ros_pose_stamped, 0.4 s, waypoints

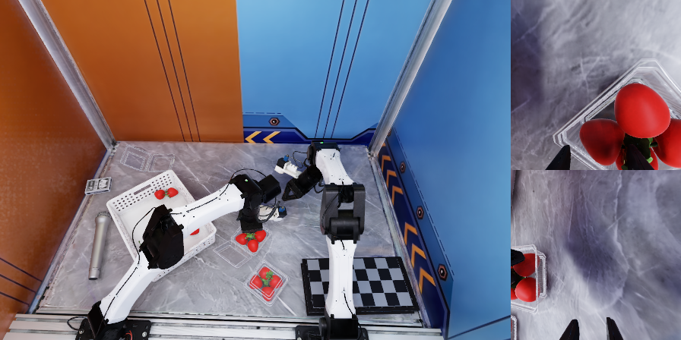R 432 -193 79, -11 58 -81, 72 -51 -47, 22. L 331 -68 53, 12 1 -99, -98 -18 -12, 44. Camera -141 -108 920, 64 3 -77, 3 -100 -1
right_pose: {position: {x: 0.4324, y: -0.1928, z: 0.0791}, orientation: {x: -0.867, y: -0.389, z: -0.070, w: 0.302}}
right_gripper: {position: 0.0222}
left_pose: {position: {x: 0.3307, y: -0.0684, z: 0.0534}, orientation: {x: -0.766, y: 0.640, z: -0.045, w: 0.041}}
left_gripper: {position: 0.0445}

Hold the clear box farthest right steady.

right_pose: {position: {x: 0.4314, y: -0.1927, z: 0.0793}, orientation: {x: -0.867, y: -0.390, z: -0.070, w: 0.302}}
right_gripper: {position: 0.0224}
left_pose: {position: {x: 0.3205, y: -0.0624, z: 0.1160}, orientation: {x: -0.793, y: 0.604, z: -0.078, w: 0.025}}
left_gripper: {position: 0.0435}
